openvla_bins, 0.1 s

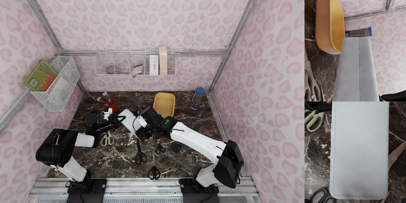R -50 155 758, -46 23 86, 64 -58 50, 88. L -182 111 851, 86 -35 38, 14 -55 -82, 29. Camera 885, -1 -64 -77

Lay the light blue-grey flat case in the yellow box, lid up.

128 128 128 129 127 128 255 128 128 128 128 128 128 0
